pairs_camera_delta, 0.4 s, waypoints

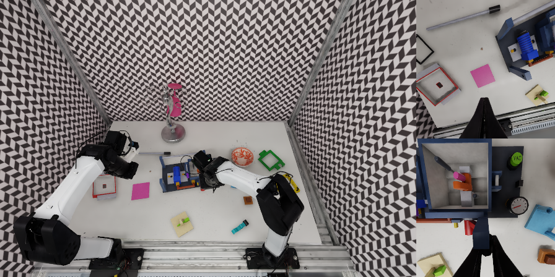R 11 207 876, -5 40 91, 99 -13 10, 17. L -322 149 802, 7 42 90, 97 19 -16, 0. Camera 880, -1 -63 -77

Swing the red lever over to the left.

R: position x=-33 y=-5 z=-15 rotation rx=-0.3 ry=+0.3 rz=+0.1 grip=-7 | L: position x=+0 y=+0 z=+0
